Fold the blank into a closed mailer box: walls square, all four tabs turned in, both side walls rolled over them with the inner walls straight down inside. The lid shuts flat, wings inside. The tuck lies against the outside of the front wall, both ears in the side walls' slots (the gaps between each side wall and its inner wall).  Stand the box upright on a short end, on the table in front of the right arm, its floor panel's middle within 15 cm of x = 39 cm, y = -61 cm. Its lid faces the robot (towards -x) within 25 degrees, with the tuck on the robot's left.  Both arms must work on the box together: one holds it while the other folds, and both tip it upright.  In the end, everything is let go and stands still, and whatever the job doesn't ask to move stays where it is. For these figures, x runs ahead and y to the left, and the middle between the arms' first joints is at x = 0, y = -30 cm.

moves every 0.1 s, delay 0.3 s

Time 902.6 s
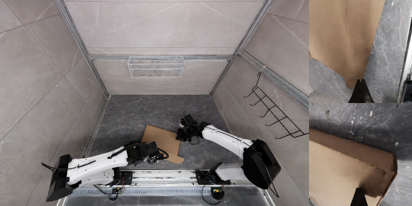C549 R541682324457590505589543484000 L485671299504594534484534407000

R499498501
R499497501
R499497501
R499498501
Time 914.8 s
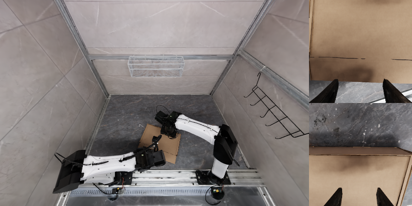C549 R525676332504599511594500467055 L497678301515586549594503467070

R492502524502499497512
R491502524502500498506
R493503521502500498500
R494503517
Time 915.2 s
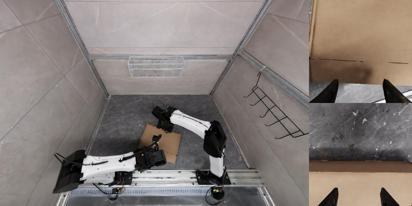C549 R520676342505599514594500467066 L498676301516585550595501468070

R495503515
R495503514502500498500
R496503514
R495504514
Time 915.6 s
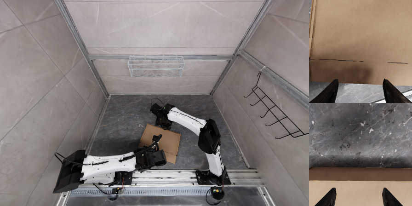C549 R518676347505599515594500467069 L498676301515585550595502468070

R495504514
R497504511
R498504508
R498503506
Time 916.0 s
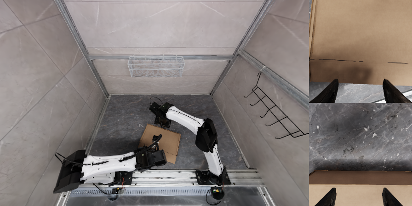C549 R517676350506598516595499468069 L498676301515585550595502468070

R498503506
R498503506
R498504506
R498503505
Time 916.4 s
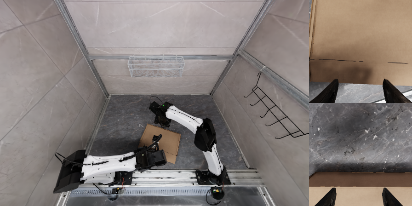C549 R517676351507598516595499468069 L498676301515585550595502468070

R498502504
R499500503
R499499502
hold
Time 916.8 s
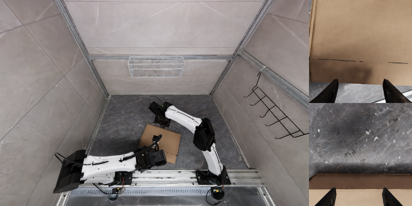C549 R516677352507598516595498467069 L498676301515585550595502468070

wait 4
R498515501495500502500 L497505500
R497529501491501503500 L495510500500501500500
R496538501487501505500 L494513500
R496529499490501505500 L493513500
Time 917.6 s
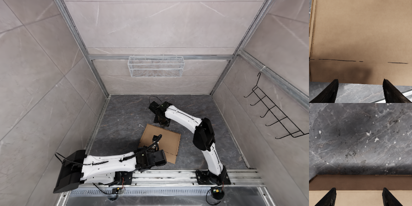C549 R516677353507598517594499467069 L498676301515585550595502468070

R493521497489500507500 L494515500
R490515495488500508500 L495517501500501499500
R490513494489499507500 L495516501
R494510491488499505500 L496517502
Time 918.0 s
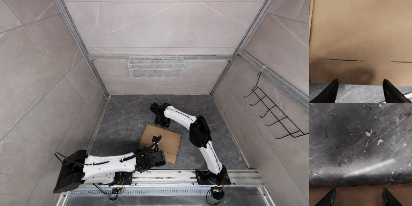C549 R517687354507599507594496465069 L497679301515585550594503467070

R497505487489499504500 L498516503
R496500487489499504500 L497518503
R497499488491499503500 L497515502
R498500489493500502500 L498512503
